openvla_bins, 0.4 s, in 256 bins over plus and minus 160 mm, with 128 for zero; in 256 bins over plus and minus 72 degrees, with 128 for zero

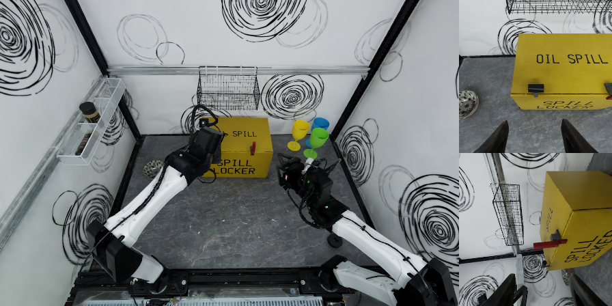R 187 33 770, -40 -59 70, 6 75 66, 59. L -82 -19 765, -1 -26 97, 100 1 1, 56. Camera 901, 1 -64 -77

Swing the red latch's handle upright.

128 128 128 128 128 128 168 128 128 128 128 128 128 158
